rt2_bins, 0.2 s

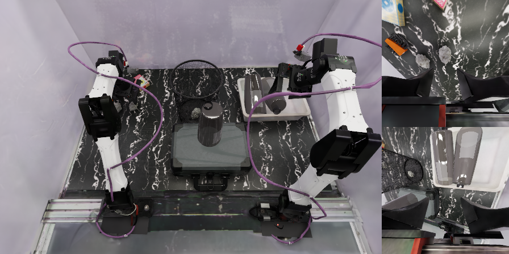R 402 -293 229, 49 29 -82, 5 -95 -31, 91. L 476 368 75, 23 -4 -97, -17 -99 0, 66. Camera -124 31 855, 50 3 -86, 3 -100 -2

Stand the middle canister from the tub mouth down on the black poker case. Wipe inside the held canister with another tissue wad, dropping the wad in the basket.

0 134 117 115 127 144 123 1 128 128 128 128 128 128 71
